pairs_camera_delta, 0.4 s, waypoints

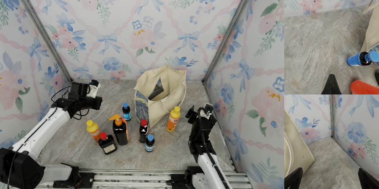R 326 92 756, 43 -58 69, 89 38 -24, 92. L -240 36 798, 30 -4 95, 94 18 -29, 0. Camera 856, 0 -64 -77

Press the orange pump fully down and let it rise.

L: position x=+89 y=+16 z=-137 rotation rx=-12.1 ry=+2.7 rz=+21.9
